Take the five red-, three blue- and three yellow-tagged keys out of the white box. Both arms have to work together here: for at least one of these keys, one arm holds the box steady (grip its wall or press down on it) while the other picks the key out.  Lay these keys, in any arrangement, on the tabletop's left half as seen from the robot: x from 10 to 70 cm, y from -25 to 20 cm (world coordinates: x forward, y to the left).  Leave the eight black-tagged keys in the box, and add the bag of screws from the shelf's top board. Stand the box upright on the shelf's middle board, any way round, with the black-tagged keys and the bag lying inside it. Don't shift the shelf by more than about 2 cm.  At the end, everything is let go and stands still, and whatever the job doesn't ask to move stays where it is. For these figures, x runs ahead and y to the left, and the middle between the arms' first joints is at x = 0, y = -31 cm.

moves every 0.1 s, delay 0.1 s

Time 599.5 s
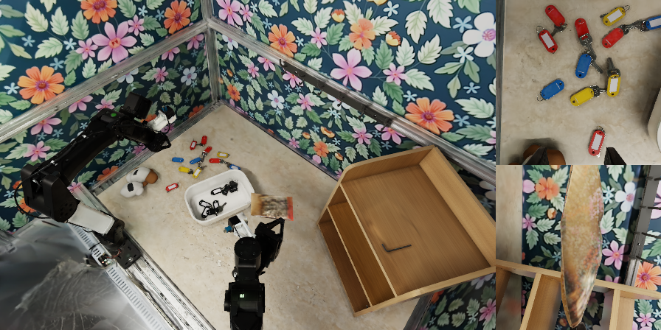C556 R524684332551523583507403523000 L431701410533587537573501432035

R453522552504476502500
R451521553504476502500
R450518553505476502500
R449513555506476502500
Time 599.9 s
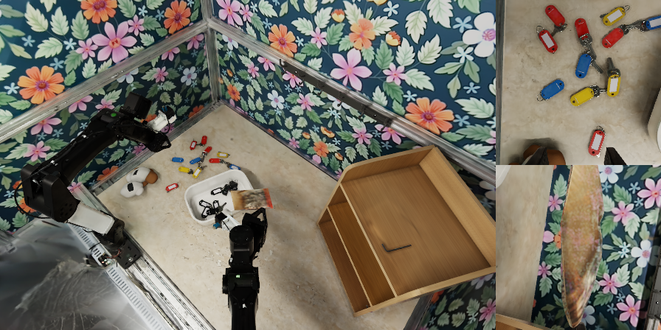C556 R512699347532529590505404529000 L431701410533587537573501432035

R449509556507475503500
R449510556507475503500
R450513553504475501500
R451518549500476500500
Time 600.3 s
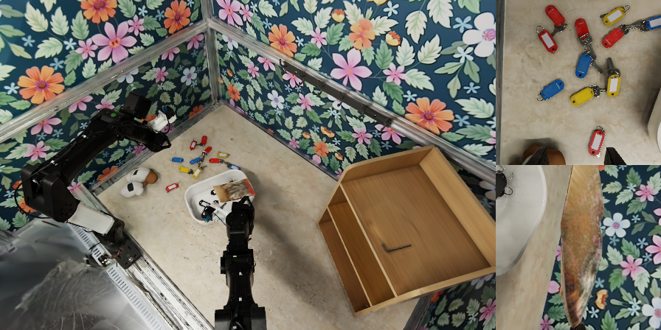C556 R500709362511531595501405531000 L431701410533587537573501432035

R459520539492478496500
R468523530485481492500
R478528518478484488500
R484537510473487485500
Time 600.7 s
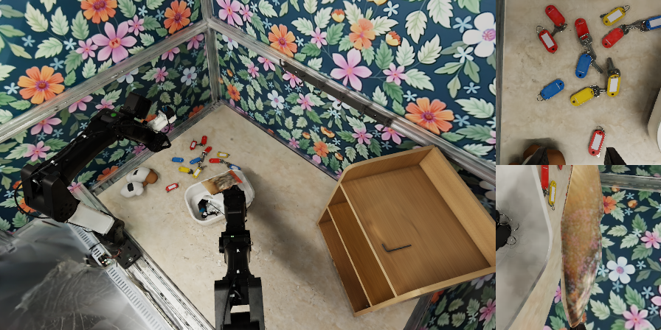C556 R491713375495537593492407536000 L431701410533587537573501432035

R487546504468488484500
R489553500465489483500
R490553495472491487500
R491550490479493491500
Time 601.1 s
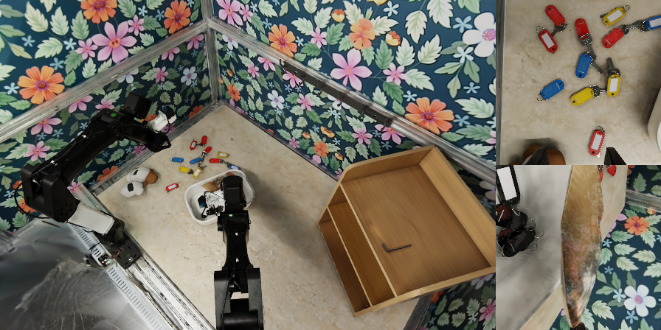C556 R489719381494557582475420554000 L431701410533587537573501432035

R493547488485496495500
R494541493490497497500
R494529496494498498500
R494521497496498499500
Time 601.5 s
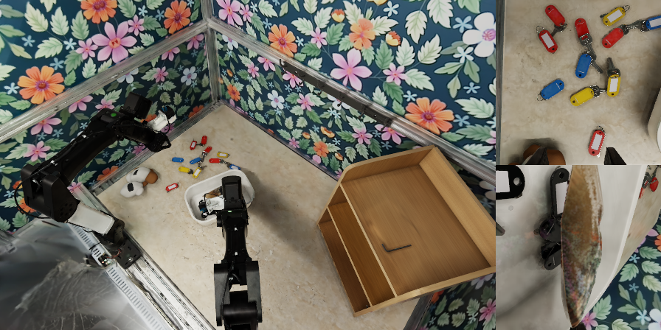C556 R489728378495567574470428563000 L431701410533587537573501432035

R494516497497498499500
R493514498497498499500
R493514498497498499500
R493514499497498499500
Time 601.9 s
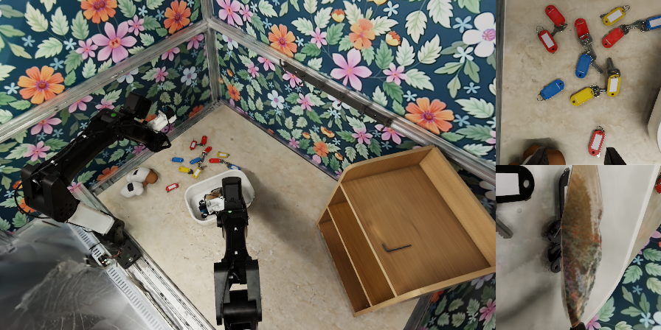C556 R489730378495568573469429564000 L431701410533587537573501432035

R494513499
R496509499
R499502500
hold
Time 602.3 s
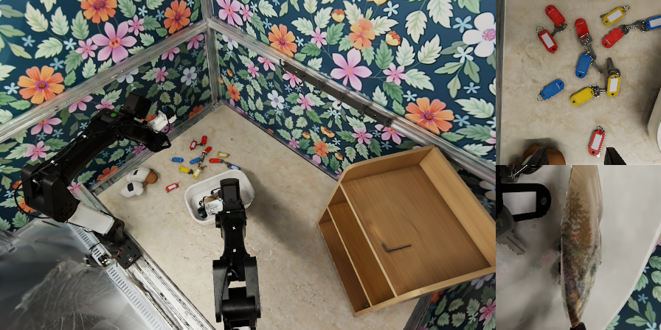C556 R487734378494570571468431565000 L431701410533587537573501432035

R501498500
R501498500
R500498500
R500498500
R501498501
R501498500
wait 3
R500498501
R500498501
R500498501
R500498501
R500497501
R500497501
R500498501501500500523
R500498501501500500523
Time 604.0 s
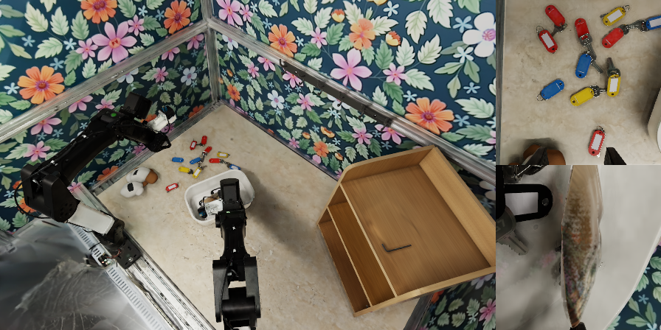C556 R487734377494570571468431565003 L431701410533587537573501432035

R500499501501500500516
hold
hold
hold
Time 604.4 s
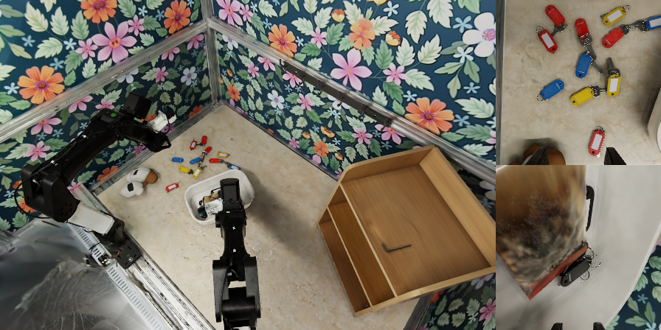C556 R487733378494570571468431565022 L431701410533587537573501432035

hold
hold
R502491489
R502482479
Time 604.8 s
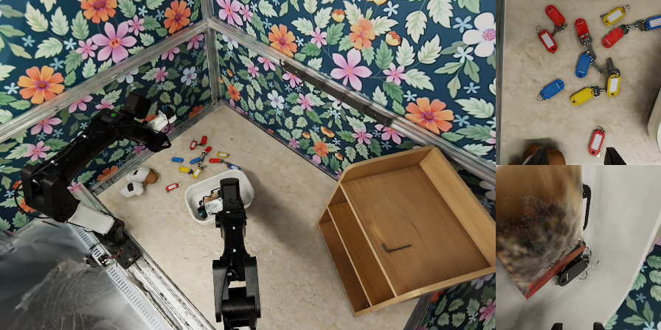C556 R487733378494569572468431564022 L431701410533587537573501432035

R502475469495499501500
R501470466490498501500
R498481469480495501508
R496497471470492502508
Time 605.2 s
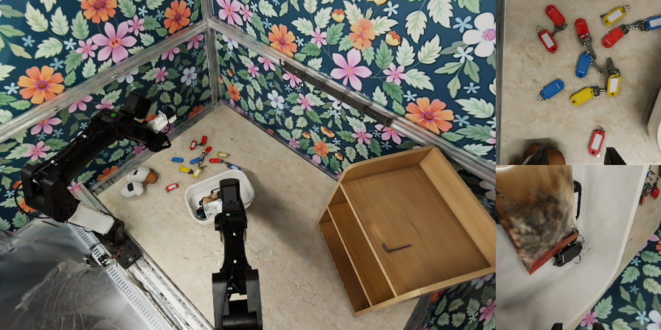C556 R487724372494571571467432565023 L431701410533587537573501432035

R494507472463490502510
R493523467457489502506
R494538457451489502509
R494541450448489502506
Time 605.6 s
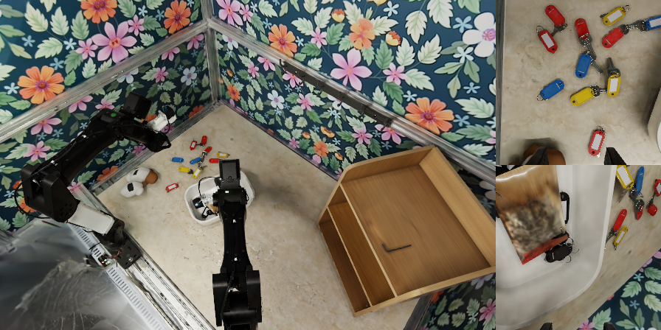C556 R485714373487583555463445574036 L431701410533587537573501432035

R496535451458492501500
R498529453469495501500
R500526454476497501500
R500520467483498501500
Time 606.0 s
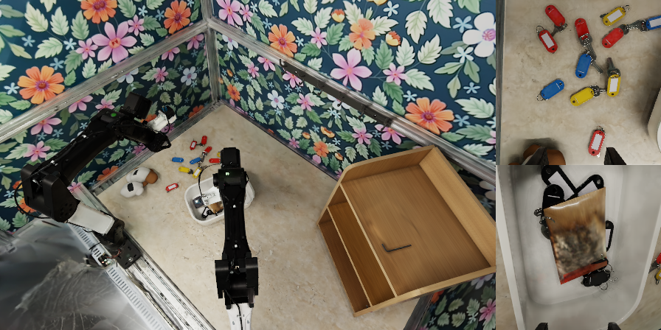C556 R484719368485594529458467584040 L431701410533587537573501432035

R499515477487498502500
R499513481490498502500
R499511485492499501500
R500510491494499501500
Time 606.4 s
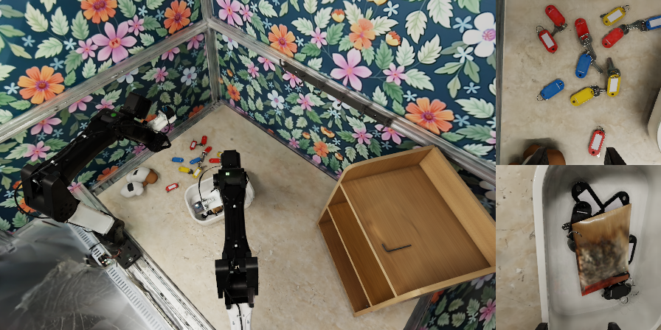C556 R483721363483596521457474586040 L431701410533587537573501432035

R500506495496500500500
R500504499
R500502502
R500500503
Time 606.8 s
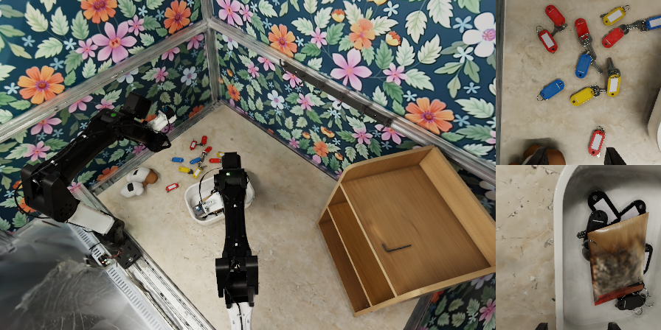C556 R483724360483597515456478587040 L431701410533587537573500432035

R500498503
R500498502
hold
hold
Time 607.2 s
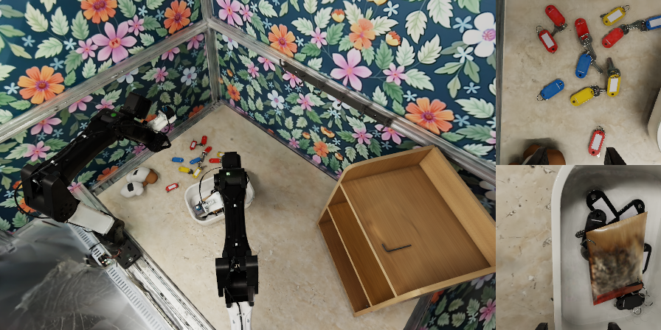C556 R483723361483597516456478587040 L431701410533587537573500432035

hold
R502510500501501500500
R503521500501503500500
R503528499
R503518504504503500500
